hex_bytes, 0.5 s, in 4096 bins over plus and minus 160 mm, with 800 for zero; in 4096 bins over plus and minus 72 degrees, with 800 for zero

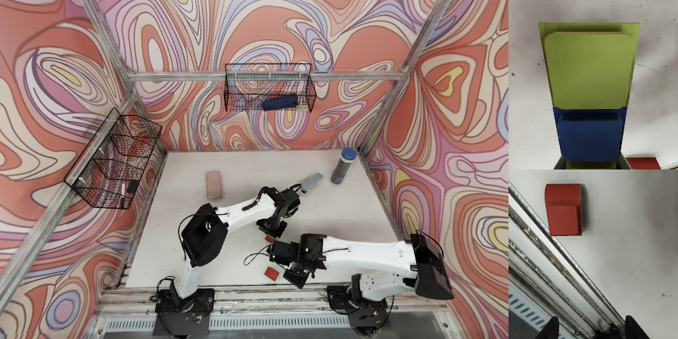R 141 787 181, 0 100 1, 55 0 84, 52. L 60 805 334, -2 100 -1, 85 1 -53, 31. Camera 876, 0 77 64, 100 0 0

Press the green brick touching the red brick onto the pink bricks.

A3F7368688047F480271B8107FE79F7F87F37F9438
